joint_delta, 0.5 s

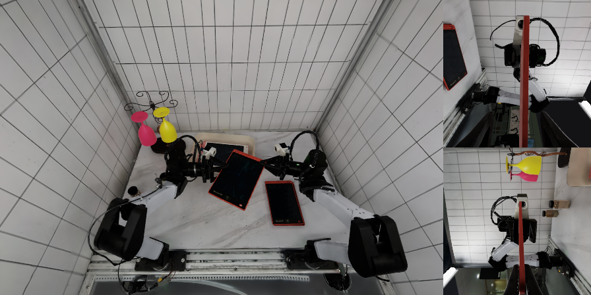R joints 7 74 38 37 -71 91, 293 -111 285, 22 98 -1, -1 -1 -100, 5. L joints -19 84 43 41 71 -92, 271 40 276, -2 -100 -1, 3 -1 100, 50. Camera -119 51 892, 63 0 -77, -1 -100 -1

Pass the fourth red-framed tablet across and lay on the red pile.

R501502499498506503495 L496497508489496510488
